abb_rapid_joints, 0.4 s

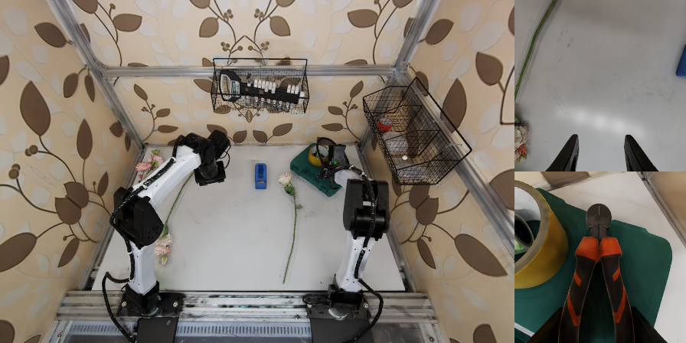R joints -4 116 77 -12 12 13, 509 -373 77, 60 -24 -76, -37 -93 1, 56. L joints -29 116 114 -79 -10 -43, 383 123 183, 23 8 -97, 25 -97 -2, 40. Camera -139 -61 899, 62 2 -78, 1 -100 -2
T_ROB_R: MoveAbsJ [-4.0,116.2,77.1,-11.6,11.9,13.0], vmax, fine, tool0;
T_ROB_R: g_MoveTo 56.1;
T_ROB_L: MoveAbsJ [-29.4,116.1,114.0,-79.2,-10.4,-43.2], vmax, fine, tool0;
T_ROB_L: g_MoveTo 39.8;

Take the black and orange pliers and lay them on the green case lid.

T_ROB_R: MoveAbsJ [-4.2,117.0,76.5,-11.5,11.5,13.1], vmax, fine, tool0;
T_ROB_R: g_MoveTo 15.9;
T_ROB_L: g_MoveTo 39.9;
